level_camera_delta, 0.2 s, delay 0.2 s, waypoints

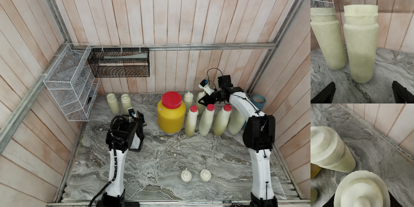R 269 787 714, -51 71 48, 70 2 72, 56. L -180 860 659, -36 11 93, 93 0 36, 90. Camera 911, -2 75 66, 100 3 0

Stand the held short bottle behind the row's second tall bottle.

R503501503501502499460 L500500500500500500501
